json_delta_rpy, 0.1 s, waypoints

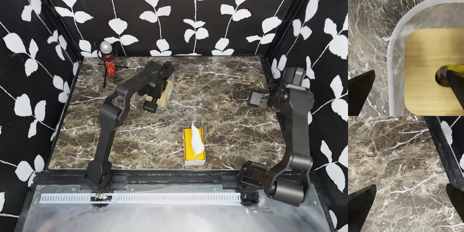R 266 -386 199, 48 -14 -87, -29 -96 0, 86. L 380 95 47, 3 14 -99, 95 -30 -2, 86. Camera -152 -13 859, 49 1 -87, 0 -100 -1

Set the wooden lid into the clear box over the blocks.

{"right": {"position": {"x": 0.5, "y": 0.1, "z": -0.3}, "rotation": {"roll": 0.1, "pitch": 0.0, "yaw": -0.2}}, "left": {"position": {"x": 0.2, "y": -0.3, "z": 19.6}, "rotation": {"roll": -0.1, "pitch": 0.1, "yaw": 0.2}}}
